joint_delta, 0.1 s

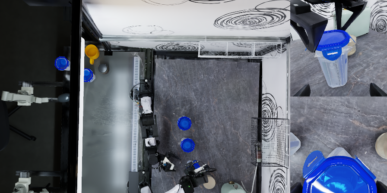R joints 23 88 72 -54 -3 -8, 313 -160 151, 29 19 -94, 53 -85 -1, 93. L joints -82 120 54 55 -60 -4, 206 -135 119, 92 -37 -12, -38 -92 -9, 81. Camera 23 256 2016, -1 2 -100, 100 2 -1

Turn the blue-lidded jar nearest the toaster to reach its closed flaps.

R500505506493502499495 L500500500500500500499
